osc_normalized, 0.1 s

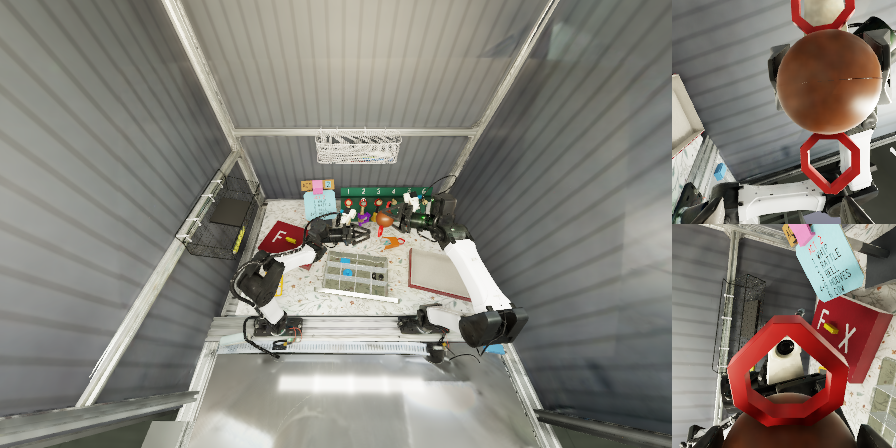R 307 -139 353, 45 86 -26, 12 -34 -93, 66. L 264 -65 298, -7 -99 13, -30 15 94, 62. Camera -147 49 897, 61 1 -79, -1 -100 -2

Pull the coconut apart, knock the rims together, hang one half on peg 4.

[0.002, 0.003, 0.004, 0.003, -0.008, 0.007, 0.46, 0.000, 0.008, 0.017, -0.015, 0.010, -0.029, -0.32]
